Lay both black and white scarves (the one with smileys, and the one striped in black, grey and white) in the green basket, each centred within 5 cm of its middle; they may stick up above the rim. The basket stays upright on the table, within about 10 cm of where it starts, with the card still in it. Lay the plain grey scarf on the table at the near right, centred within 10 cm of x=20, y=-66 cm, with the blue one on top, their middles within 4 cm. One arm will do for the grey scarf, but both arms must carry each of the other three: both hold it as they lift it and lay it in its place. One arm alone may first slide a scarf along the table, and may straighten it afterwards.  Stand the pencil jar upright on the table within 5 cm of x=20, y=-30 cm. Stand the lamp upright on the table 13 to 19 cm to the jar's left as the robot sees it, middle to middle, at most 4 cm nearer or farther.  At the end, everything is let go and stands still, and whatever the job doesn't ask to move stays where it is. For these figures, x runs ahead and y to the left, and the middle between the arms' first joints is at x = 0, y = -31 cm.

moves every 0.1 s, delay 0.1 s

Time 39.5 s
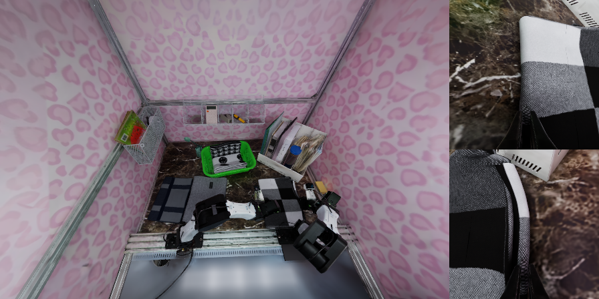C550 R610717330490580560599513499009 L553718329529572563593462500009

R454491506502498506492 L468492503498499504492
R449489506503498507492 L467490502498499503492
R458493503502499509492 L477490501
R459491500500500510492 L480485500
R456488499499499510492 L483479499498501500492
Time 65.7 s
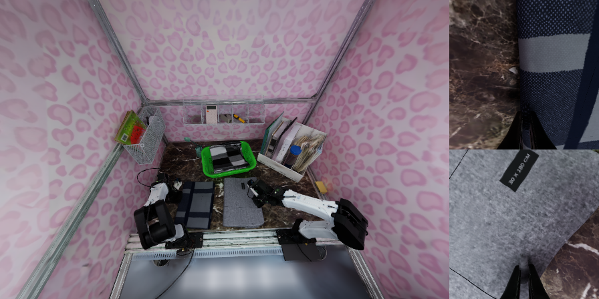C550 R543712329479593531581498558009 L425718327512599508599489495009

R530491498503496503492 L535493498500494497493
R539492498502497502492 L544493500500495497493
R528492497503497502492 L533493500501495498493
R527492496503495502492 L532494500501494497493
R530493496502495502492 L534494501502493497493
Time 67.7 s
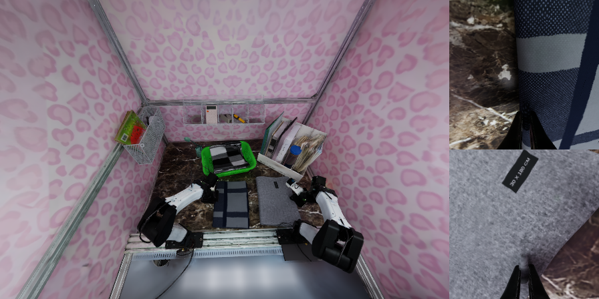C550 R597711330472591531582506557009 L481718327522597506598478497009

R518494501504495495492 L519493507503496498493
R517494502504495495492 L517493506502496498493
R516494503504496495492 L516493507502497499493
R515494503504497494492 L515493507502497499493
R515494503503497494492 L514493506503498499493
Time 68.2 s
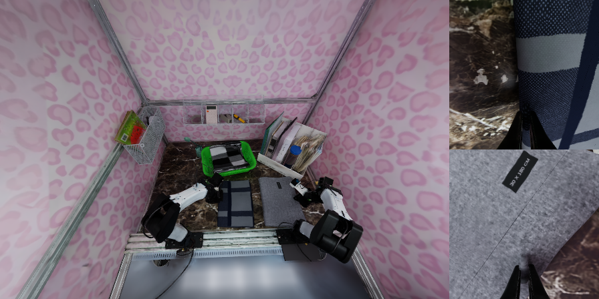C550 R601711329470590530581507559009 L487718327523597506597477499009

R516495503503498493492 L513493506503498499493
R517495503503498494492 L513493506503498499493
R515495503503498493492 L511493506503498499493
R512495504503498493492 L508493506503498499493
R509495504503498493492 L506493506503498499493
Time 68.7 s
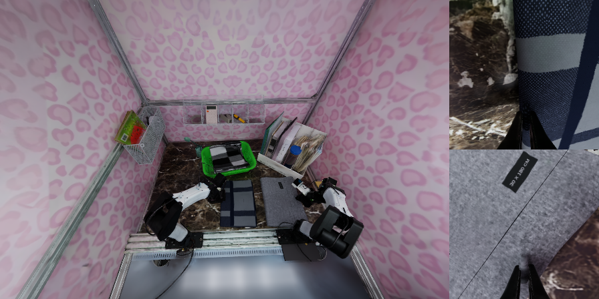C550 R604711329469590530580507559009 L490718328524597506597476500009

R509494504503498493492 L505493506503498500493
R509494504503499493492 L505493506503498499493
R509494504503499493492 L505493506503499499493
R508494504503499494492 L504493506
R507494504503499495492 L503493506
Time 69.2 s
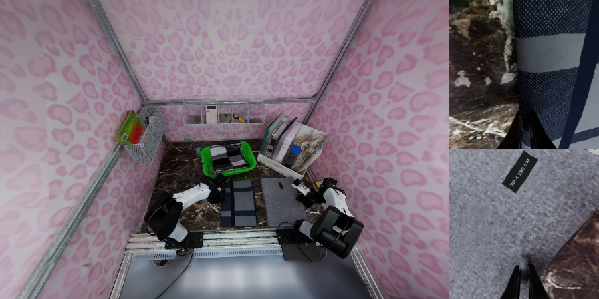C550 R605711329471591530579505561009 L491718328524597506597476500009

R506495505503501497492 L502494505
R504495505503501498492 L501496504
R503495505503502499492 L500498502
R503496505 L500498502
R502496505 L499498502
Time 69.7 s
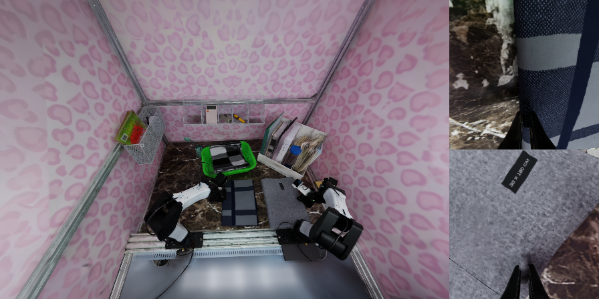C550 R606711329474592530578502562009 L492717328525597508597475500009

R502497505 L499498502
R502497505 L500498502
R502498504 L500498502
R501498504 L500498501
R501499504 L499499501
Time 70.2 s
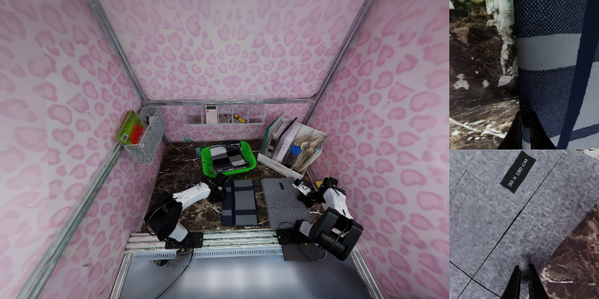C550 R606710329474592531579502562009 L492717329525597508597475500009

R501499504
R501499504
R501499504
R502499503
R502499503
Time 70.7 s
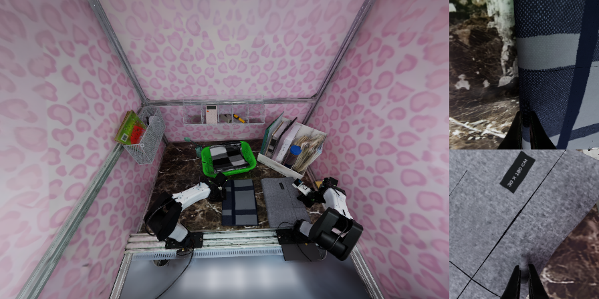C550 R606710329474591531579502561009 L492716329525596509597475500009

R502499503
R502499503
R502499503501499499537
R502499503501499499537
R499500500500499500526
R487507487494497505500
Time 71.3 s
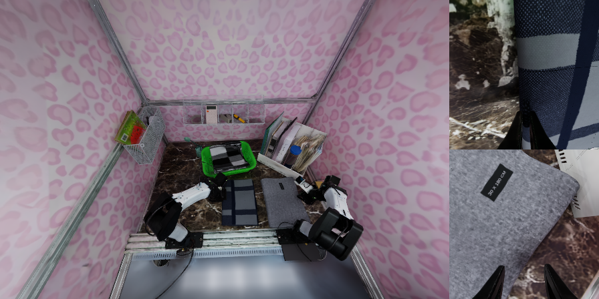C550 R610708335480590539580493559044 L492716329525596509597475500009

R482510481492497507500
R482510481492497507500
R482498483492497506500
R484484486493498505500
R482473491496501504500
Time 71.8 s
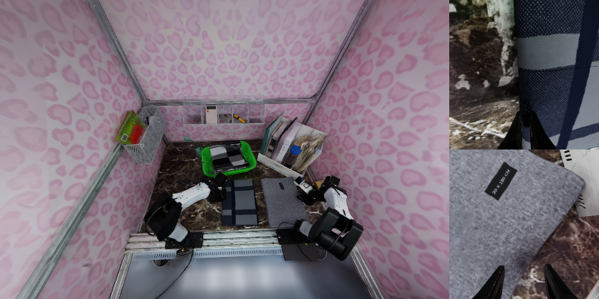C550 R608708332477591535580497559044 L492716329525596509597475500009

R479467496498503503500
R467476496497509504500
R458487495495514507500
R460494494494517507500
R462502493493521507500
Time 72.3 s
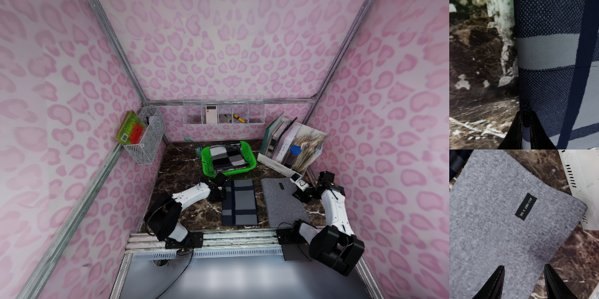C550 R597698332474589537581499558044 L492716329525596509597475500009

R463506494492524507500
R464507497493525506500
R466505501495528505500
R468504504496530504500
R470503507497530504500
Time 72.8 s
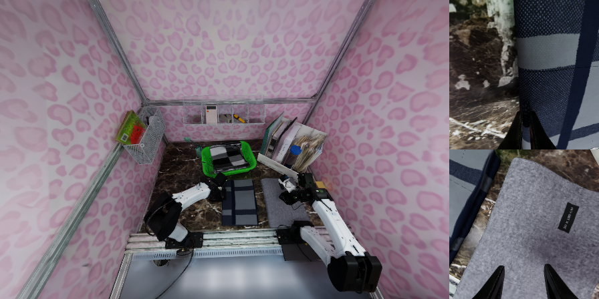C550 R577699328472590534589511545044 L492716329525596509597475500009

R471502510498531503500
R470501512500532503500
R468502512500531503500
R468502514502529503500
R471500517504526503500
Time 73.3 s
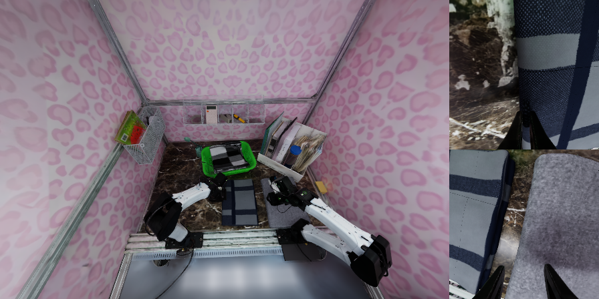C550 R561702326476591532596517524044 L492717329525596509597475500009

R474496519507523504500
R476492520508519504500
R481488520509515504500
R483490519509512503500
R486492517508509502500
